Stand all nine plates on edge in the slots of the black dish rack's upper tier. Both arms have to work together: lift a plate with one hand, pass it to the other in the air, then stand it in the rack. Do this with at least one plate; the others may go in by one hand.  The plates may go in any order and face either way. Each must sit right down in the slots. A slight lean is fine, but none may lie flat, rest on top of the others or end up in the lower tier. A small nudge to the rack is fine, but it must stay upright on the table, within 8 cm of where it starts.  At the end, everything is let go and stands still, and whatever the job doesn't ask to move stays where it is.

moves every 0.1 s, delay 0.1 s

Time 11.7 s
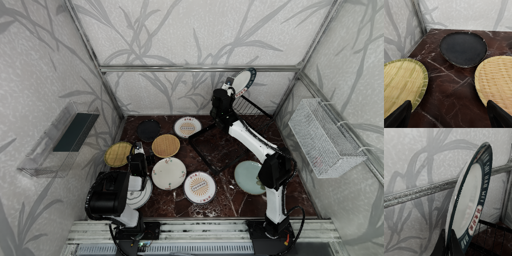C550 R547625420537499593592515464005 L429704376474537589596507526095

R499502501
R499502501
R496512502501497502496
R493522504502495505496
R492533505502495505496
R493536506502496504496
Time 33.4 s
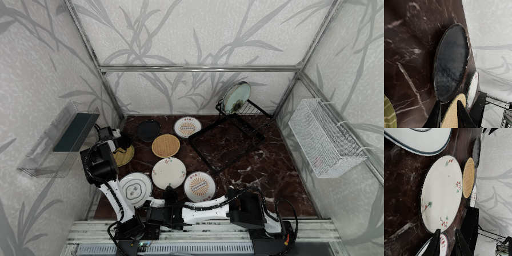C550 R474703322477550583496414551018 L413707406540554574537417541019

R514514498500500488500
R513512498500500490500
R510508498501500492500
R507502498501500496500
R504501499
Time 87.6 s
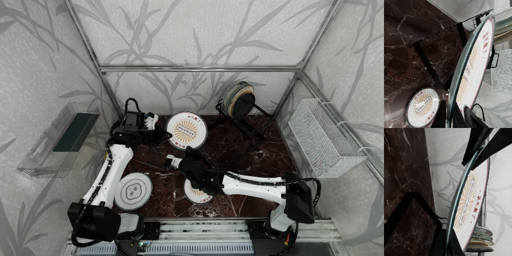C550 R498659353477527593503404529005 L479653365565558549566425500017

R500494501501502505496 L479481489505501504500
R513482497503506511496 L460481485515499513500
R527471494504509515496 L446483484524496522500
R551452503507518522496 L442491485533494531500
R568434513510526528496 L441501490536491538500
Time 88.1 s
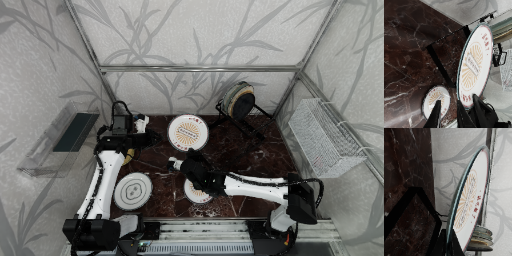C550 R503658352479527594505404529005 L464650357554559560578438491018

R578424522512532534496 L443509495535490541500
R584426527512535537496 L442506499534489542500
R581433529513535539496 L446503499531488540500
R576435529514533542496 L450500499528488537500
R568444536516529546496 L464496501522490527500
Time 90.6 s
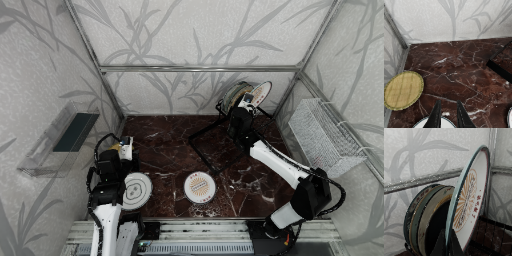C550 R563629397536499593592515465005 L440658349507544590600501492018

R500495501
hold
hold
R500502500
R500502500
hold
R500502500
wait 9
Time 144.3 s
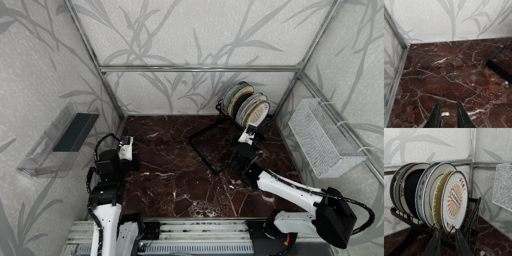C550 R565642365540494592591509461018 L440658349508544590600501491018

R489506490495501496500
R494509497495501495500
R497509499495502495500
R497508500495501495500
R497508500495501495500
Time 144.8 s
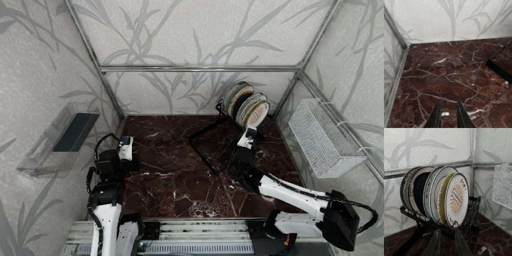C550 R563642363540495592592510461018 L440658349508544590600501491018

R496509500495501495500
R496507500496501496500
R496505501497501497500
R497504502498501498500
R498504502
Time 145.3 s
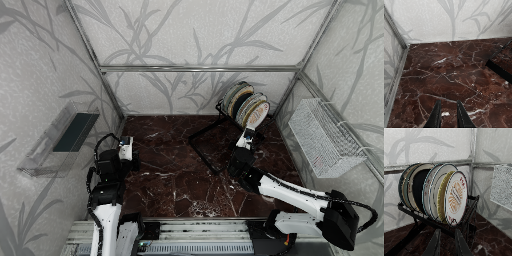C550 R563643363540496591591505460018 L440658349508544590600501491018

R499503501
hold
hold
hold
hold
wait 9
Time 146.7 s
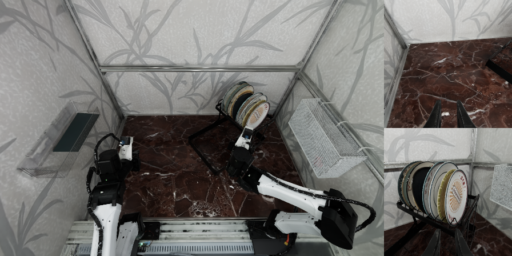C550 R562644363541497591591504459018 L440658349508544590600501491018

done
